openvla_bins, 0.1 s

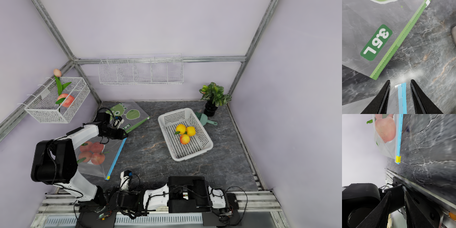R -311 398 622, -85 9 52, 47 57 67, 30. L -320 149 836, 37 32 87, 93 -5 -38, 38. Camera 791, 0 -64 -77

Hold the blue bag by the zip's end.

128 129 128 128 127 127 85 127 124 129 133 127 130 107
